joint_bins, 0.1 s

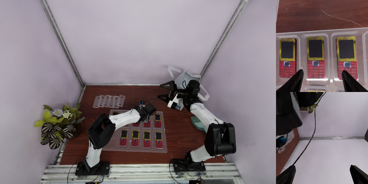R joints 3 87 62 27 -81 -86, 349 -120 342, 11 99 -1, 2 1 100, 94. L joints -52 112 83 -43 -23 -41, 315 1 86, 48 2 -88, -12 -99 -8, 68. Camera -127 56 903, 65 -5 -76, -4 -100 3

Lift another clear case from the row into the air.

128 128 128 128 128 128 254 133 128 127 131 129 135 187
